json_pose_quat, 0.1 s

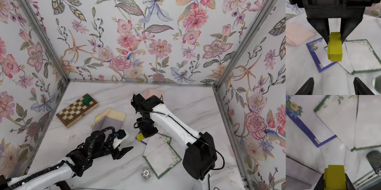R 281 -42 135, -7 8 -99, -86 -50 2, 27. L 234 42 136, 46 -77 -44, -86 -51 0, 64. Camera -41 -37 861, 62 2 -78, 5 -100 1
{"right": {"position": [0.281, -0.042, 0.135], "rotation": [0.018, -0.866, 0.497, 0.049], "gripper": 0.027}, "left": {"position": [0.234, 0.042, 0.136], "rotation": [0.263, 0.738, -0.418, 0.460], "gripper": 0.064}}

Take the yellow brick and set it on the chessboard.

{"right": {"rotation": [0.018, -0.867, 0.496, 0.049], "gripper": 0.015}, "left": {"position": [0.242, 0.026, 0.135], "rotation": [0.264, 0.737, -0.418, 0.460]}}
